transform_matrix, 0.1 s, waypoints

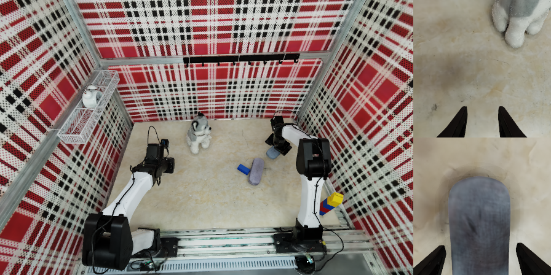R 482 -350 31, 22 -26 -94, -77 -63 0, 80. L 338 258 143, 64 -10 -76, -14 -99 0, 38. Camera -135 68 881, 65 0 -76, -3 -100 -2
right matrix: 0.593 -0.775 0.220 0.482 -0.729 -0.632 -0.262 -0.350 0.342 -0.005 -0.940 0.031; gripper: 0.080
left matrix: 0.755 -0.142 0.640 0.338 -0.105 -0.990 -0.096 0.258 0.647 0.005 -0.762 0.143; gripper: 0.038

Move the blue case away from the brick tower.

right matrix: 0.611 -0.762 0.213 0.483 -0.720 -0.647 -0.249 -0.351 0.327 -0.001 -0.945 0.024; gripper: 0.073
left matrix: 0.758 -0.142 0.637 0.338 -0.105 -0.990 -0.095 0.258 0.644 0.005 -0.765 0.143; gripper: 0.039
